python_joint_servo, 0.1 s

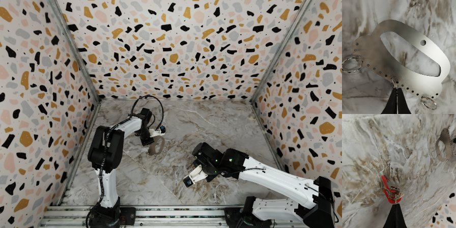R joints 57 71 58 -55 7 -70, 167 -79 150, 31 26 -92, 74 54 40, 2. L joints -17 115 80 -48 10 52, 370 166 28, 6 -20 -98, -93 -36 1, 3. Camera -121 57 875, 64 -1 -76, 0 -100 2
right.servo_j([0.998, 1.242, 1.021, -0.952, 0.118, -1.224])
right.gripper.move(0.002)
left.servo_j([-0.296, 2.014, 1.396, -0.842, 0.167, 0.902])
left.gripper.move(0.003)

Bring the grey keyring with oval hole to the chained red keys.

right.gripper.move(0.000)
left.servo_j([-0.329, 1.990, 1.470, -0.936, 0.157, 0.873])
left.gripper.move(0.000)
